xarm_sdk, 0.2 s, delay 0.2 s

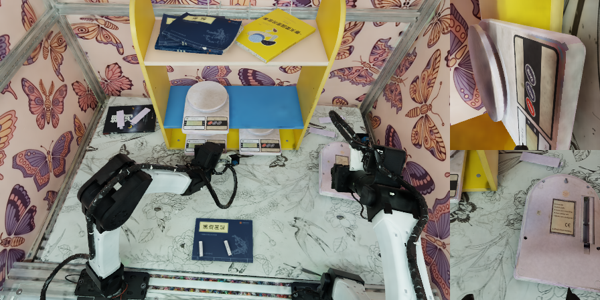R 293 -334 201, 70 0 -72, 0 -100 0, 60. L 440 76 66, 87 4 -49, -49 -1 -87, 0. Camera -98 -27 848, 57 4 -82, 6 -100 -1
right.set_servo_cartesian([293.4, -334.2, 201.1, 179.8, -44.2, 0.3])
right.set_gripper_position(544)
left.set_servo_cartesian([440.3, 75.9, 65.8, -119.3, 0.9, -87.7])
left.set_gripper_position(0)

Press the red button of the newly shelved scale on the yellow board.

right.set_servo_cartesian([293.4, -334.0, 201.1, 179.9, -44.3, 0.4])
right.set_gripper_position(548)
left.set_servo_cartesian([461.2, 71.6, 59.4, -119.3, 1.0, -87.8])
